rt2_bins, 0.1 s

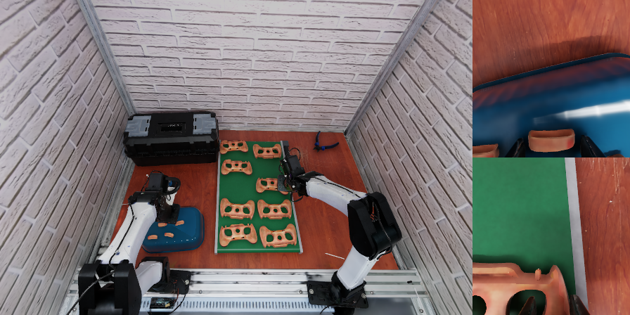R 401 -147 61, 50 1 -86, 2 -100 0, 27. L 209 313 81, 23 -2 -97, -7 -100 0, 41. Camera -110 72 900, 60 1 -80, 6 -100 4

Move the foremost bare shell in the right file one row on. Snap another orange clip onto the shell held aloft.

0 128 128 128 128 127 129 178 128 128 128 128 128 128 144
